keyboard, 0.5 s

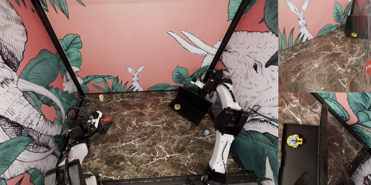R 438 654 645, -28 81 52, 68 -22 70, 49. L -208 668 410, 62 19 76, 78 -2 -63, 73. Camera 850, 0 72 70, 100 0 0

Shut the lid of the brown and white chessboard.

R> d1 f45 w3 x6 L> x41
